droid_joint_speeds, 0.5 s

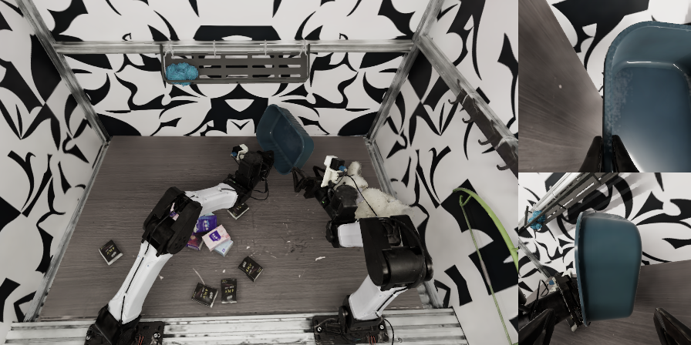R joints 4 96 29 67 -21 25, 426 -217 181, 91 42 0, 38 -83 -42, 87. L joints -40 142 103 26 -10 -84, 551 -113 114, 85 -47 -23, 12 -25 96, 6. Camera -117 -31 879, 61 -4 -79, -4 -100 2

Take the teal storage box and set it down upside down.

[0.00, 0.00, 0.00, 0.00, 0.00, 0.00, 0.00, 0.00, 0.00, 0.00, 0.00, 0.00, 0.00, 1.00]
